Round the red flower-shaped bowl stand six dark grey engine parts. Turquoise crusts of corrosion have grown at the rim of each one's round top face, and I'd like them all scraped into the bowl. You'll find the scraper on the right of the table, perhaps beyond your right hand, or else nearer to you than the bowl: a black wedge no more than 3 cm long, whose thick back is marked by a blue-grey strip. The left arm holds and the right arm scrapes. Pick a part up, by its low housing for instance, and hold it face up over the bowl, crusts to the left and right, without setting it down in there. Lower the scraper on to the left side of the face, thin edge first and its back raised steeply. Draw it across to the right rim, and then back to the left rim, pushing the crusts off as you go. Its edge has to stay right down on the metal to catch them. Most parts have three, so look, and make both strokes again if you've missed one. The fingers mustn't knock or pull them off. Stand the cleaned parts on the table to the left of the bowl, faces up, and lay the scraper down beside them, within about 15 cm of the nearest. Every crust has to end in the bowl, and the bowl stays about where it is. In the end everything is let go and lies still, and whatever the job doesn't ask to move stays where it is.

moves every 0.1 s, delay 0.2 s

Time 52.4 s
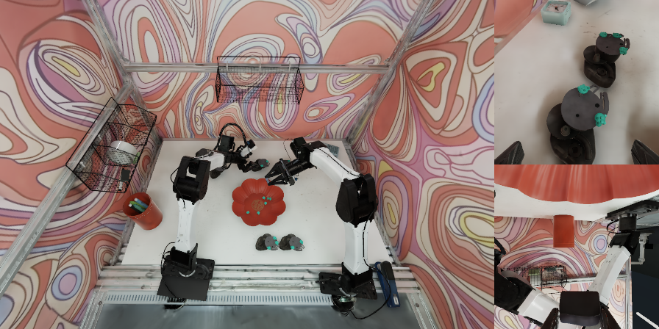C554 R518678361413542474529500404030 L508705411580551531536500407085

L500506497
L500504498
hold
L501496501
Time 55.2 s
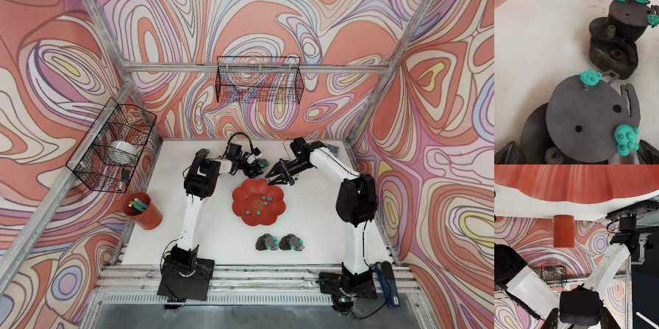C554 R518678361413542474529500404030 L515721413579553531538499407093

L500503501
L500502501
hold
hold
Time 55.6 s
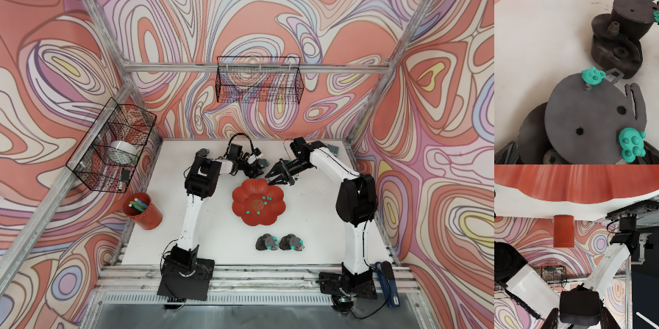C554 R518678361413542474529500404030 L515722413578554532539499408093

hold
hold
L500501499500500500460
L501502499500500500460
L501502499500500500460
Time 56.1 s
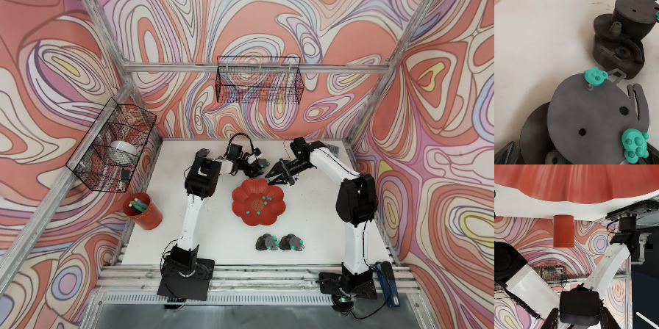C554 R518678361413542474529500404030 L515722413578554533539499408084

L502502497499501500460
L502502497499501500460
L502502497499501500460
L505466500504503497490
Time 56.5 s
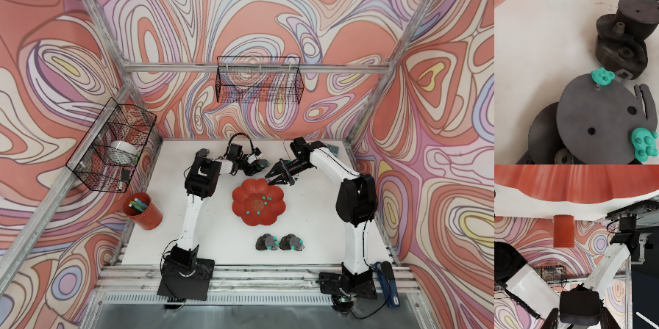C554 R518678361413542474529500404030 L515722414577554534540500408056

L509430503509506494490
L510402501510509493490
L510374499512511492490
L503366482516516491490
L495372462516520490490
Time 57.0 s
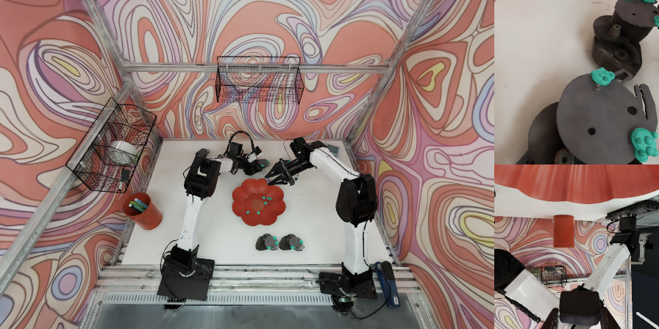C554 R518678361413542474529500404030 L515718413577556530539496408056

L483411433511523492490
L473451416504525493490
L467482410500523495490
L467490412499522495490
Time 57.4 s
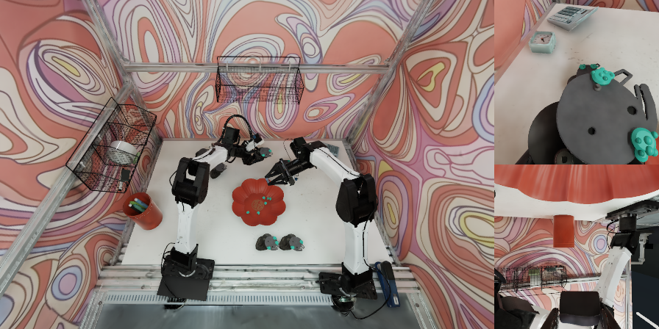C554 R518678361413542474529500404030 L514689404584549523525504403056

L474490416500519496490
L481486420502516496490
L502491431502514496490
L518499440500513496490
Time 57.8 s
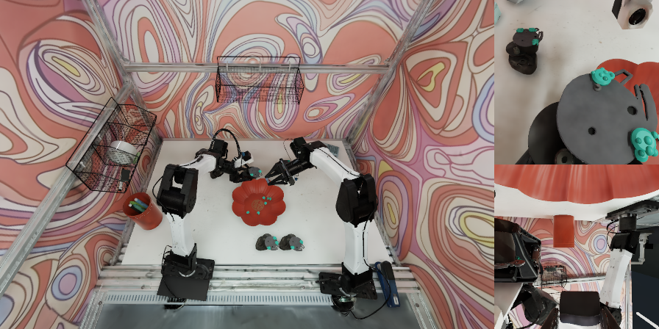C554 R518678361413542474529500404030 L502696379584554505510494401056

L520495463501510495490
L515488480503507494490
L505479496505503493490
L500477501506501493490
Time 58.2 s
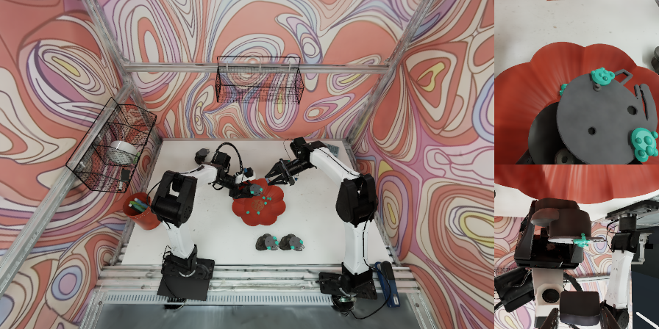C554 R518678361413542474529500404030 L504701361582556492498489401056

L500478500505501493490
L499478500505501493490
L500479499504501493490
L501483497503502494490
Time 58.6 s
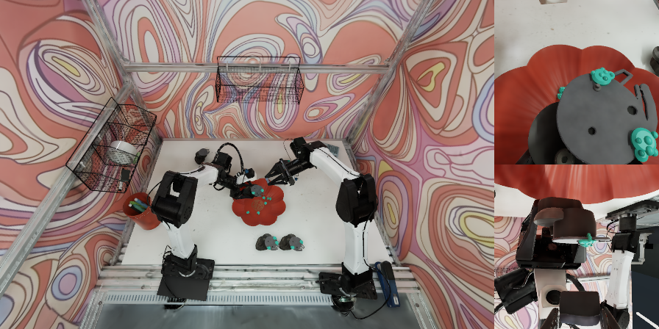C554 R518678361413542474529500404030 L505701361583556493498490400056

L503490496501502496490
L502497496
L501501497
L500502498
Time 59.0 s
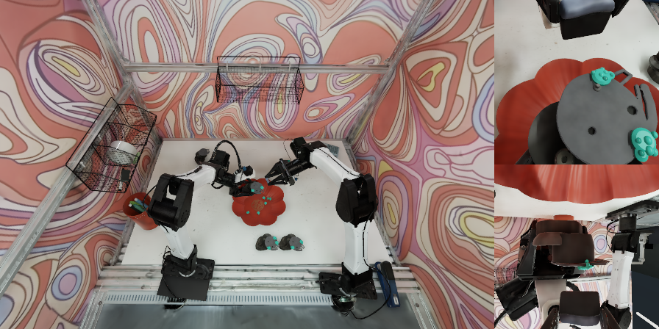C554 R518678361413542474529500404030 L505696361585552494497494400056

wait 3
R494495494500499500490
R488491489501498501490
R477492486501495501490
R467493483502493502490
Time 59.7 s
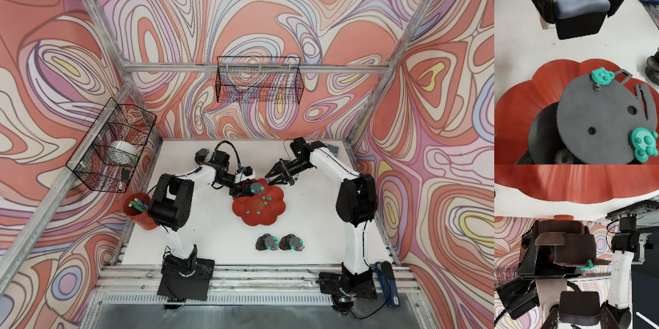C554 R518678361413542474529500404030 L505696361586551494496494400056

R469499486502494502490
R474507491502495502490
R485516498
R492523501
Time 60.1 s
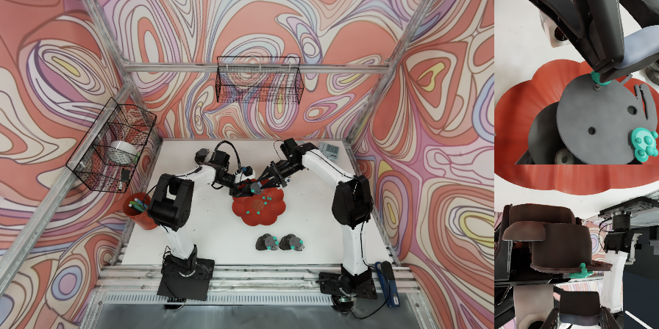C554 R510677355415542468536501407030 L505696361586551494496494400056

R498526501
R501527499498501499490
R510521503499503499490
R518518507499504497490 L502497502
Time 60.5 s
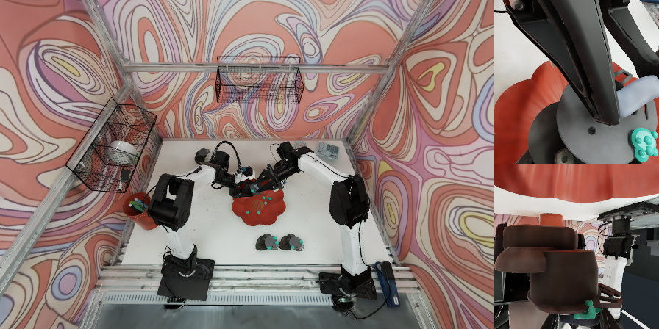C554 R507682355415540466538502407030 L505696360585552494496494400056

R525516509500506495490 L503495503
R532515512500507493490 L503494503
R537511511499508492490 L502495502
R539508510498508490490 L502495502
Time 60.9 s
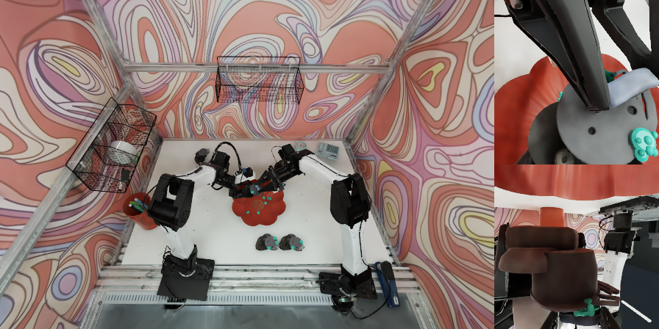C554 R509683355412534467536502407030 L504697360584554494497493400056

R532491509500507490490 L501495501
R526474510502507490490 L500496501
R500470500505501493490 L499498502
R478469490507495497490 L498502502
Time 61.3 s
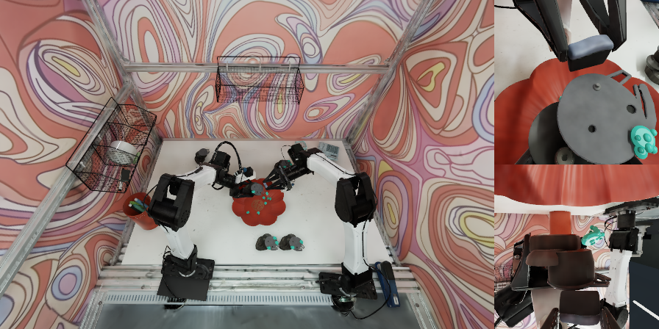C554 R518683359411536472529498404030 L505696360586551493496493400056

R471485484505493498490 L497505501
R473500485503494498490 L497505500
R483513492501497498490 L498505500
R489522498 L498505501
